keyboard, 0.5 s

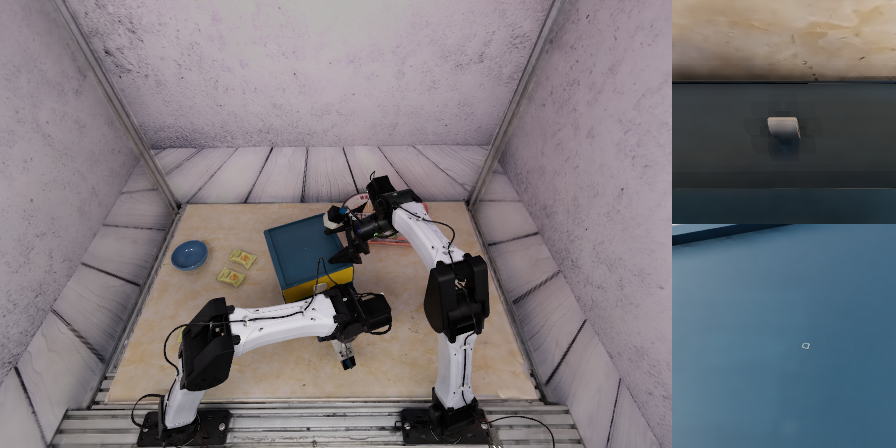R -18 657 501, -85 51 -9, -13 -3 99, 86. L -29 776 359, -22 83 52, -92 0 -39, 14. Camera 892, -1 75 66, 100 1 0

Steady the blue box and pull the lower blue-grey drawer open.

L> d37 s77 x7
